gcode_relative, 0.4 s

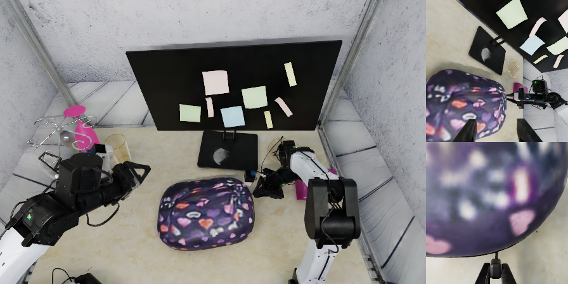R 326 -211 77, -2 56 -83, 100 3 0, 9. L 251 138 332, 72 -47 -52, 10 -66 74, 39. Camera -119 -67 888, 65 1 -76, -1 -100 -3

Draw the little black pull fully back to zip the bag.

T1 G91 G1 X18.6 Y-0.2 Z-0.9 A0.0 B0.0 C0.0 S4.6
T2 G91 G1 X0.0 Y0.0 Z0.0 A0.0 B0.0 C0.0 S39.6
